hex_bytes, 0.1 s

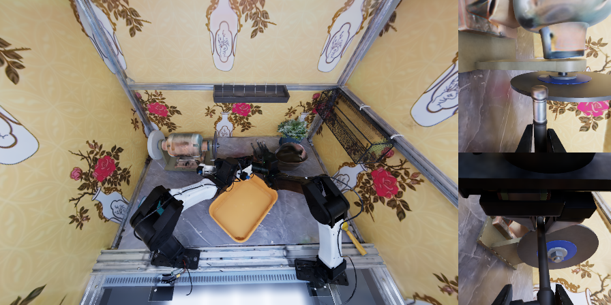R 36 643 466, -93 12 35, 2 -92 39, 36. L -52 632 471, -21 40 89, 2 -91 41, 10. Camera 796, 0 77 64, 100 0 0

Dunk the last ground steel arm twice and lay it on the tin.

7E680E812800800800FFF7F780D827800800800FFF
